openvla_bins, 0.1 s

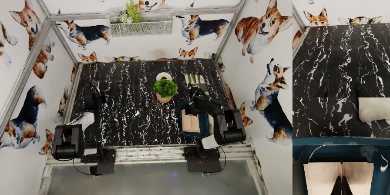R 295 101 1041, 5 35 94, 100 2 -6, 2. L -305 -39 1025, -5 -54 84, 100 -2 5, 40. Camera 983, -3 -52 -86

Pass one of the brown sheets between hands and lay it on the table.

129 125 113 123 129 129 0 128 128 128 128 128 128 109
